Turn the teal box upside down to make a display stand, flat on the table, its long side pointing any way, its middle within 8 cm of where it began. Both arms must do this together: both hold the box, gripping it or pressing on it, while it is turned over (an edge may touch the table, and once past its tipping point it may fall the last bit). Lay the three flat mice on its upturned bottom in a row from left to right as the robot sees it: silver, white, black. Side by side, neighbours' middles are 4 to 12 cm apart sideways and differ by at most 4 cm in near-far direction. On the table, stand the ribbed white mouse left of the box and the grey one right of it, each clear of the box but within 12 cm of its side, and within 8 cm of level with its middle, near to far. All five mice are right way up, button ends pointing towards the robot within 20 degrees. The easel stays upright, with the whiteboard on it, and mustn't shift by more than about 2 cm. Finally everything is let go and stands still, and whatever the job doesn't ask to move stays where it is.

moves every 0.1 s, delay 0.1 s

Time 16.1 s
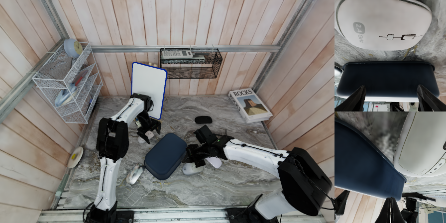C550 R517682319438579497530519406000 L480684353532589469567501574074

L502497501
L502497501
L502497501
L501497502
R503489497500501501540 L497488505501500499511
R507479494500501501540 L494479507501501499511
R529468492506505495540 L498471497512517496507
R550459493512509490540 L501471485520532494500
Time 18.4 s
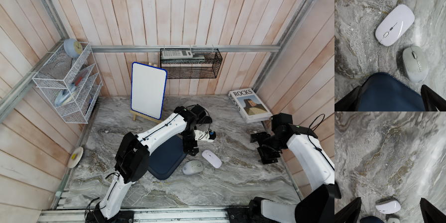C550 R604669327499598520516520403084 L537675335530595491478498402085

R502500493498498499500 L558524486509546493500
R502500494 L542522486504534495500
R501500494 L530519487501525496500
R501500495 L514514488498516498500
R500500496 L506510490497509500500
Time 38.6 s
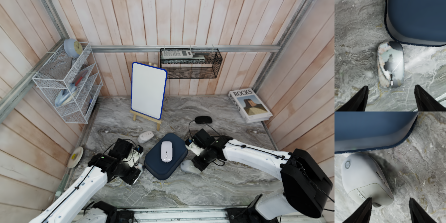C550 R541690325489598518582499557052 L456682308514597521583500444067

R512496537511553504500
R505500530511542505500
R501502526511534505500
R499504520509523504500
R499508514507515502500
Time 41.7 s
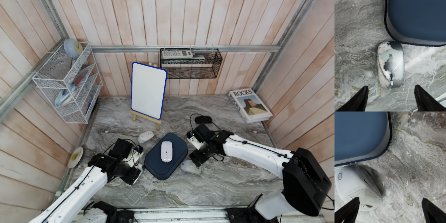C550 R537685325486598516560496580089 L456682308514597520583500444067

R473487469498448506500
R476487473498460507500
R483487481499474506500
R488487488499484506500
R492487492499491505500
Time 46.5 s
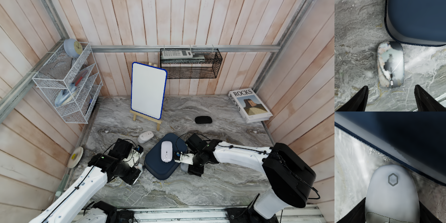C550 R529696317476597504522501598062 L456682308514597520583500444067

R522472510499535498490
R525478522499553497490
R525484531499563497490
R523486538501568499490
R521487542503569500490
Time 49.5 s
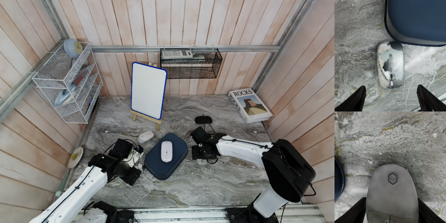C550 R544696335501597525600498502082 L456684307514597519583499445082

R500436502498486499500 L506530509502496499500
R506443521496467497500 L506525512504497499500
R513462537493451494500 L507519513505498498500
R519488545491439491500 L507511514506499498500
R517506546489430490500 L506509512505500498500
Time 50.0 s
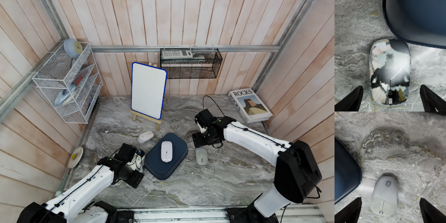C550 R548677351498597526594493533083 L457695308513598518585498448083

R511510546491425493500 L505506509504500499500
R507505549494423497500 L505506507503500499500
R506502553497427500500 L504503505
R506502555499430501500 L503502504
R505504548498441502500 L503500503
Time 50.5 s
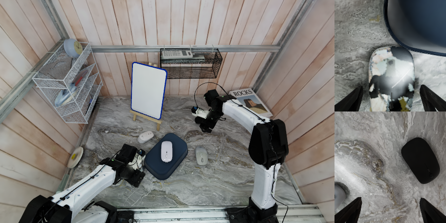C550 R557681383490598518535486593083 L457697310513597520585499448083

R504505539497451502500 L503500502
R500504521495463503500 L502501502
R497503507494472503500 L502500502
R494503490491481503500 L502500501
R492503483491488504500
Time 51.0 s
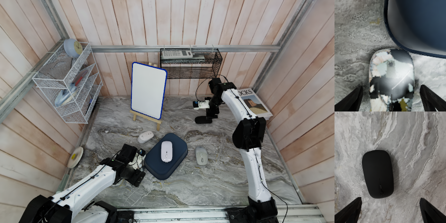C550 R560682398486597518500482598083 L458697310514597521585499447083

R492504479490493504500
R493503481491495504500
R493502485493496504500
R492502488494497505500
R493503490495498504500
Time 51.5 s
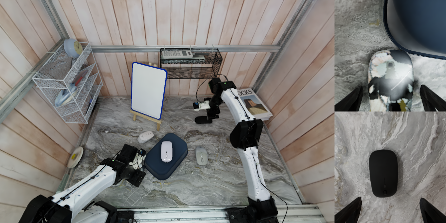C550 R559682394484598511495488599083 L458697310514597521585499448083

R495503493497499503500
R497502497
R498501499
R499495502
R500495503
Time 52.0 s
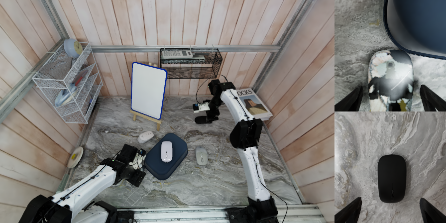C550 R558684392482598507495492600083 L458697310514597521585499448083

R500495503
R500495502
R500495502
R500495502
R500492502
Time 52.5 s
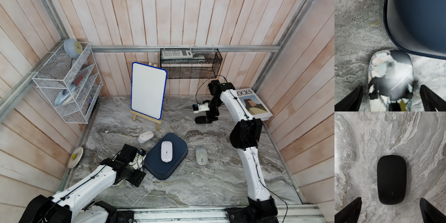C550 R558685393482598507495492600083 L458697310514597521585499448083

R500491502
R500491502
R500492502
R501493502
R501496501
hold
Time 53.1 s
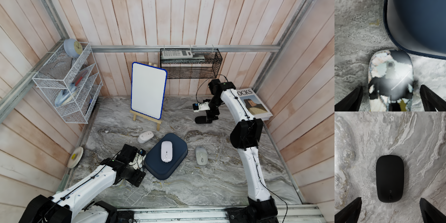C550 R558683393481598509495489599083 L458697310514597521585499448083

hold
R501502499
R501502499
R501502499
R501502499 L500500500500500500464
R501502499 L500500500500500500464
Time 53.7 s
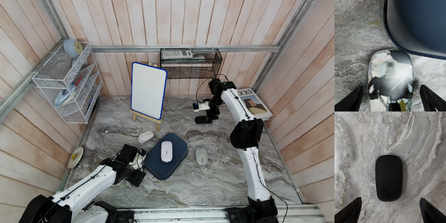C550 R558682393481598510495489599083 L458697310514597521585499448061

R501503499 L500500500500500500482
R501502499 L500500500500500500492
R500502499 L500500500500500500492
R500502499 L500500500500500500492
R500503499 L497492498
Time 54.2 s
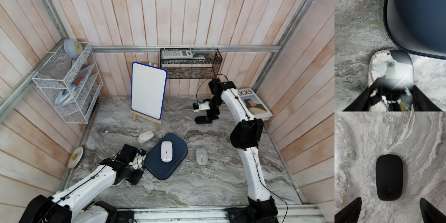C550 R558682393482598510495489599083 L458697310514597521585499448056

R500503499 L494484495
R500503499 L494463496501495501490
R500503500 L497444500502489502490
L509435516502478504490
L519438525500469505490
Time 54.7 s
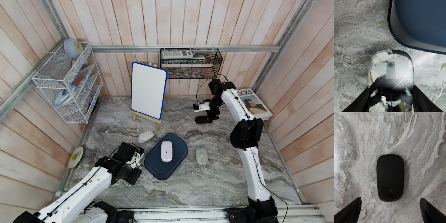C550 R558683393482598509495490599083 L459683311511596525588502453056

L529455531496464504490
L533467534495461502490
L531476531498466500490
L529479528500471497490
L519490519502478497490
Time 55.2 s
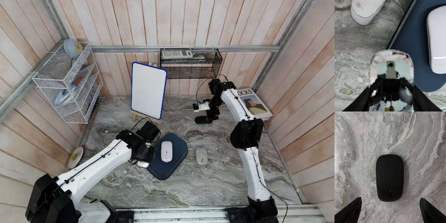C550 R558683393482598509495490599083 L475670324502597523599502486056

L512500514502483497490
L505507508502488499490
L502507508502492499490
L501505507502495500490
L499503506502497501490
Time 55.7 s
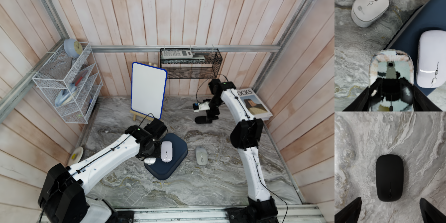C550 R558683393482598509495490599083 L478671326501597523600499500056

L499502505502497501490
L499501505
L498501504
L498501504
L499501504
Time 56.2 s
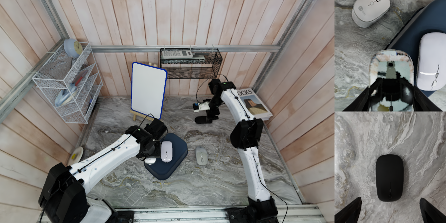C550 R558683393482598509495490599083 L478671327501597525600499501056

L499501503
hold
hold
hold
hold
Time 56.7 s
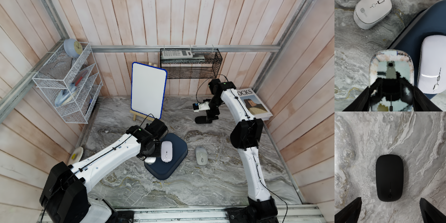C550 R558683393482598509495490599083 L478672328500597525600500502056

L500505500
L500511499
L500515499
L500516499
L502512501
L502510502
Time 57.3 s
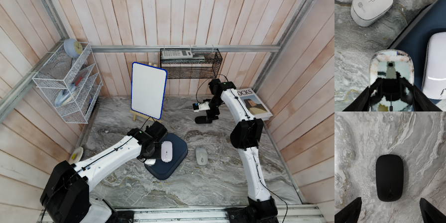C550 R558683393482598509495490599083 L477677327499597525600500502056

L502508502
L501507501
L501506501
L501506500
L501504500
